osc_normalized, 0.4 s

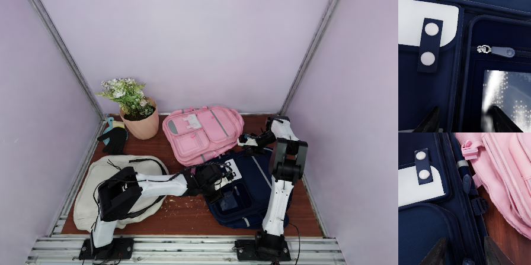R 424 -287 76, -1 63 -78, 99 10 7, 41. L 229 -145 46, 24 -52 -82, -92 -39 -2, 57. Camera -120 -71 876, 64 2 -77, 1 -100 -1

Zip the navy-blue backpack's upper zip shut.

[0.005, -0.007, 0.138, -0.008, -0.003, -0.009, 0.03, 0.036, 0.012, 0.290, -0.101, -0.080, 0.023, -0.30]
